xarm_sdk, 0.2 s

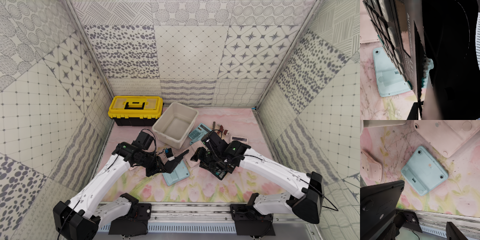R 187 -27 186, 15 51 -84, -35 -77 -53, 57. L 148 137 186, -2 -59 -81, -96 -22 18, 13. Camera -116 55 883, 64 1 -77, 1 -100 0
right.set_servo_cartesian([186.8, -27.3, 186.2, -147.8, 3.6, -22.3])
right.set_gripper_position(527)
left.set_servo_cartesian([147.9, 137.5, 185.9, 167.1, -34.2, -69.9])
left.set_gripper_position(117)

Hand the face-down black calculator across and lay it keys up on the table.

right.set_servo_cartesian([182.8, -16.8, 157.2, -150.3, -17.1, -2.3])
right.set_gripper_position(664)
left.set_servo_cartesian([130.7, 147.5, 210.1, 152.3, -25.0, -41.8])
left.set_gripper_position(0)
